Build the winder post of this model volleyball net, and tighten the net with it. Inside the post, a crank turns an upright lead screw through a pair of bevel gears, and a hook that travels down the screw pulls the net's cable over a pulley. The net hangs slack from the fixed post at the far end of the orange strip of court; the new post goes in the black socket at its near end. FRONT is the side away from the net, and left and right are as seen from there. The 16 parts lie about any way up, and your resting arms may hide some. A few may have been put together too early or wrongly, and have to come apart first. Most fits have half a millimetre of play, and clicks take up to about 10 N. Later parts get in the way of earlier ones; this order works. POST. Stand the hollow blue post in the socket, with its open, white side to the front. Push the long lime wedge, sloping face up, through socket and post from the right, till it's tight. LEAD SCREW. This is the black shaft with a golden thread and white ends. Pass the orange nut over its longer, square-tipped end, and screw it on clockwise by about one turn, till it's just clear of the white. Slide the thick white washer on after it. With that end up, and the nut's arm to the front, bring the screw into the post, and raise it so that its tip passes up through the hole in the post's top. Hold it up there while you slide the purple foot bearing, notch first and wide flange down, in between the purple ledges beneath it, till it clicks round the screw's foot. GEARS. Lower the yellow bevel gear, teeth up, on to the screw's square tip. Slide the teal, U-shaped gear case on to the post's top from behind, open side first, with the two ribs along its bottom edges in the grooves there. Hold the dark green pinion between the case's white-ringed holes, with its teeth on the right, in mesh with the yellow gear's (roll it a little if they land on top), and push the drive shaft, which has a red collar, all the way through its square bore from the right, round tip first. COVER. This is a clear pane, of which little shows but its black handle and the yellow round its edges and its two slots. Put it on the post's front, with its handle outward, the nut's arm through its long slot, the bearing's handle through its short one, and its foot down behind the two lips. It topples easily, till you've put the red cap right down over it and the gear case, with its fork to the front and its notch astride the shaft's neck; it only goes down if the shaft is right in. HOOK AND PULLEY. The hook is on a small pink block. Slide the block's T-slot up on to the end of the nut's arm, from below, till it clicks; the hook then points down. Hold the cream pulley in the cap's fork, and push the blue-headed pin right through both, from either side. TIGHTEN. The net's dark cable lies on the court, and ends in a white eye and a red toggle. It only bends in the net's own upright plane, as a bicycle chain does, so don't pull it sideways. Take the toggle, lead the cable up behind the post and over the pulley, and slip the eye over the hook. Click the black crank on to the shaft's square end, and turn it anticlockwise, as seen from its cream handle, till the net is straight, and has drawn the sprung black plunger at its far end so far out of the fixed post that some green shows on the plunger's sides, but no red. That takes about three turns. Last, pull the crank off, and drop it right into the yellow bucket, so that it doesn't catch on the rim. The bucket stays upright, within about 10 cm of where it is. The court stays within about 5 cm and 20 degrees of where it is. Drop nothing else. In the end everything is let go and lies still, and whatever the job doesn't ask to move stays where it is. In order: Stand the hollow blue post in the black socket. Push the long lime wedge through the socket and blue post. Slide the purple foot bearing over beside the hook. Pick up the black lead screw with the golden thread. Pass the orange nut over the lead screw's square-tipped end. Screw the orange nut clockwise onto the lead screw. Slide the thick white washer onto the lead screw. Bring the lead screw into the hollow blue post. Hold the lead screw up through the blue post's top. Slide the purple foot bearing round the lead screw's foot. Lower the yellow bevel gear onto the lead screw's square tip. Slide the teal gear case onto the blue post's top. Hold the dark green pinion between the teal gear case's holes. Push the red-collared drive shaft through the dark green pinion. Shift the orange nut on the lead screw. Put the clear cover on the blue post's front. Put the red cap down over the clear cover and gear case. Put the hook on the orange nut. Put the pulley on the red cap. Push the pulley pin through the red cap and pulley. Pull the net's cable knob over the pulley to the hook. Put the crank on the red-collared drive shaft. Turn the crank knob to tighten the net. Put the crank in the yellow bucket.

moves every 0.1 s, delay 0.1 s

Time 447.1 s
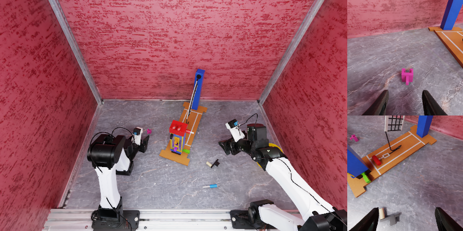C550 R565679362463566565586498550076 L459712389535525590593499464046

R502502496 L505508506
R502502497 L505508505
R502502498 L504507503
L502506500
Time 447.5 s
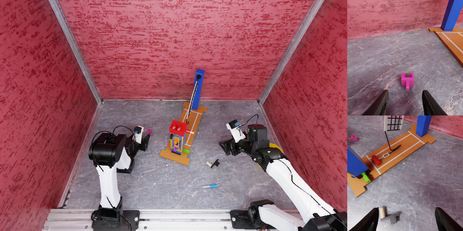C550 R566679361464566566587499549076 L460713391536524590593499463046

L501506499
L501505499
L501505499
L501505499
L501504499
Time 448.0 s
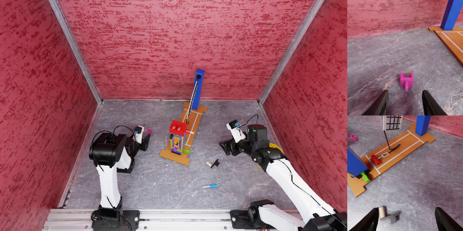C550 R566679361464566566587499549076 L460713391536525590593499463046

L501503499
hold
hold
hold
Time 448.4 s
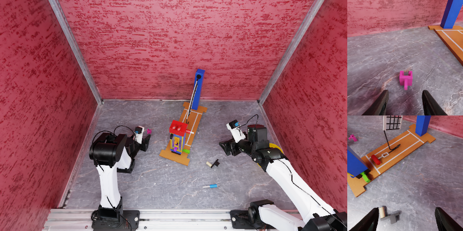C550 R566679361464566566587499549076 L461714391536526589593499463046

hold
L503501507
L505502513501501500500
L507503516
L505503513
L504503510
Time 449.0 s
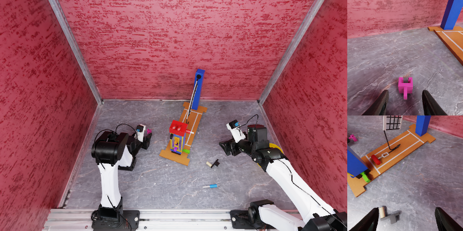C550 R566679361464566566587499549076 L462715395537525589592499462046

L503503509
L503503509
L502503507
L502503506
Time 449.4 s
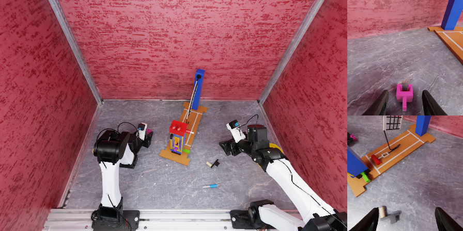C550 R566679361464566566587499549076 L464715398538525589592499461046

L501503507
L501502505
L500501503
hold
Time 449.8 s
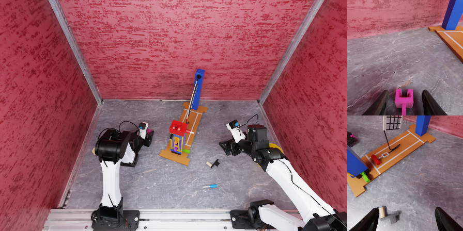C550 R566679361464566566587499549076 L465716400538526589592499461046

hold
hold
L499500501500499499460
L499499501500499499460
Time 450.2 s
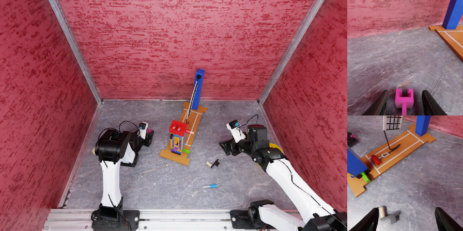C550 R566679361464566566587499549076 L464716400537526589592499462028

L500499501500500500473
L500500500500500500478
L500499500501500500478
L500499500501500500478
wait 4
L500491500
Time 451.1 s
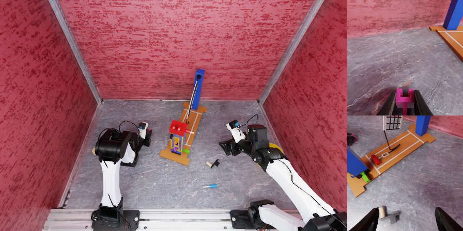C550 R566679361464566566587499549076 L464716400537526589592498462022

L500483500
L506468489
L512454479
L519455468
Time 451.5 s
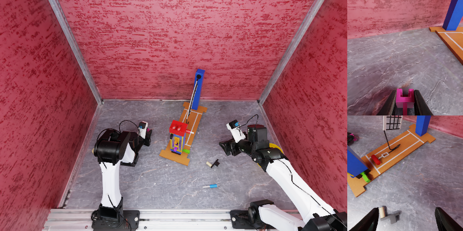C550 R566679361464566566587499549076 L465713399537526589592499462022

L520467464499500500490
L517485462496499500490
L514493461495499500490
L514490462497498500490
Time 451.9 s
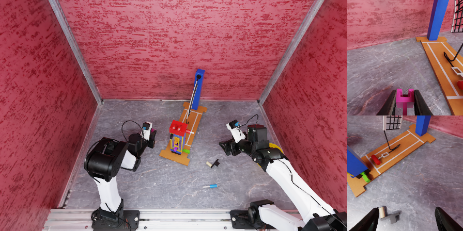C550 R566679361464566566587499549076 L474701388540524588591499459022

L514486463498498500490
L515484463
L514485464498497500490
L513488464498496500490
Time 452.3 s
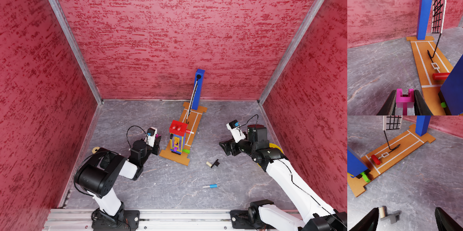C550 R566679361464566566587499549076 L482696376542524588590499457022

L514492465497496500490
L515495466496496501490
L514496468496496501490
L504500479496495502490
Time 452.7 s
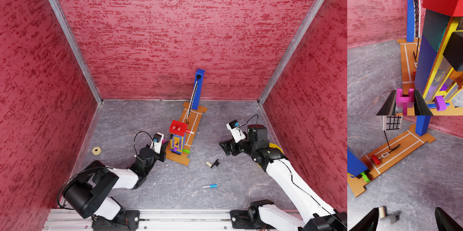C550 R566679361464566566587499549076 L492690363545523586589498455022

L505505488496494502490
L508509494496495502490
L513508497497496502490
L515503499499497501490
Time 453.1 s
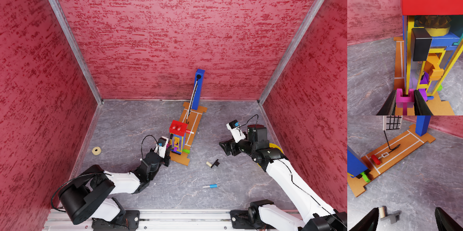C550 R566679361464566566587499549076 L496692359543526587590498456022

L512498501500496500490
L509497501500497499490
L505496502500497499490
L505491502
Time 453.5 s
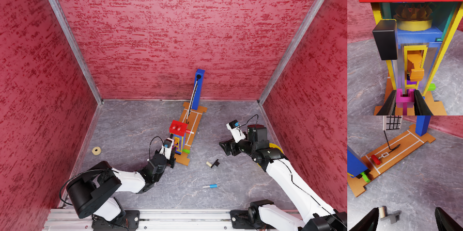C550 R566679361464566566587499549076 L501693359542527587590499457022

L508487502
L507488502
L502491502
L497496501
